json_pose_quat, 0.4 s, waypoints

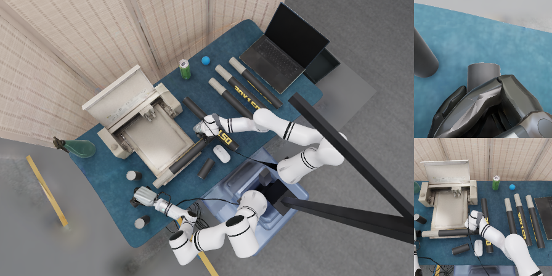R 372 61 61, -61 45 -65, 73 1 -68, 48, tips -26 93 121, -37 132 139, -36 83 85, -46 84 66, -63 80 59. L 357 525 61, 16 53 -83, 98 2 20, 48, tips 7 91 121, 21 131 144, 23 80 81, 36 84 68, 53 80 60. Camera 188 199 1258, 15 -13 -98, -65 -76 0
{"right": {"position": [0.372, 0.061, 0.061], "rotation": [0.408, -0.696, -0.583, 0.099], "gripper": 0.048, "thumb": [-0.026, 0.093, 0.121], "index": [-0.037, 0.132, 0.139], "middle": [-0.036, 0.083, 0.085], "ring": [-0.046, 0.084, 0.066], "little": [-0.063, 0.080, 0.059]}, "left": {"position": [0.357, 0.525, 0.061], "rotation": [0.128, -0.650, -0.701, -0.263], "gripper": 0.048, "thumb": [0.007, 0.091, 0.121], "index": [0.021, 0.131, 0.144], "middle": [0.023, 0.080, 0.081], "ring": [0.036, 0.084, 0.068], "little": [0.053, 0.080, 0.060]}}

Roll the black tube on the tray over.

{"right": {"position": [0.372, 0.062, 0.069], "rotation": [0.394, -0.687, -0.609, 0.033], "gripper": 0.024, "index": [-0.037, 0.133, 0.139]}, "left": {"rotation": [0.127, -0.650, -0.701, -0.262], "gripper": 0.024, "thumb": [0.007, 0.090, 0.122]}}
